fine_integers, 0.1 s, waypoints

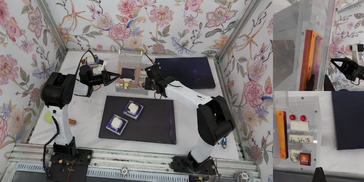R 393 -82 132, 65 12 -75, 4 -99 -13, 0. L 438 122 118, 38 -92 -7, -31 -20 93, 16. Camera -149 -29 865, 55 4 -83, 7 -100 1
39341,-8172,13205,-28233,147,-10392,0,43836,12242,11845,16738,148,5737,1590

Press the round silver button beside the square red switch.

39402,-7377,13163,-28182,768,-11079,0,44981,12680,11440,16781,300,6118,1514
